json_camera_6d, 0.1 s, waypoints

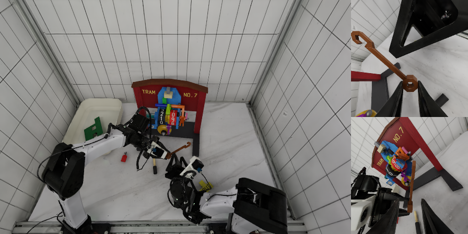R 11 175 782, -6 -73 68, 71 44 54, 41. L -43 171 833, 80 49 33, -47 87 -16, 27. Camera 880, 0 -64 -76
{"right": {"position": [0.011, 0.175, 0.782], "rotation": [0.699, -0.514, -0.496, 0.712, 0.443, 0.544], "gripper": 0.041}, "left": {"position": [-0.043, 0.171, 0.833], "rotation": [0.366, 0.024, -0.930, -0.468, 0.869, -0.162], "gripper": 0.027}}

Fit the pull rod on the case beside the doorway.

{"right": {"position": [0.010, 0.171, 0.780], "rotation": [0.711, -0.501, -0.494, 0.702, 0.455, 0.548], "gripper": 0.042}, "left": {"position": [-0.040, 0.163, 0.828], "rotation": [0.343, 0.030, -0.939, -0.463, 0.875, -0.141], "gripper": 0.000}}
